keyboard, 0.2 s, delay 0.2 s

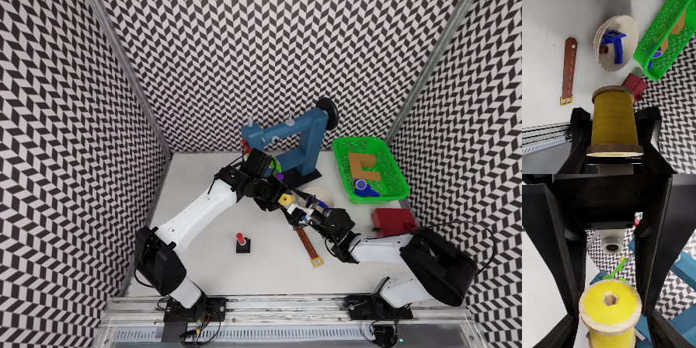R 83 659 418, -74 -6 67, 54 -63 55, 69. L 67 633 403, 66 73 17, 57 -63 53, 45. Camera 884, -1 78 63, 100 2 0

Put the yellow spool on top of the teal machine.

R> f1 s1 x61 L> x45
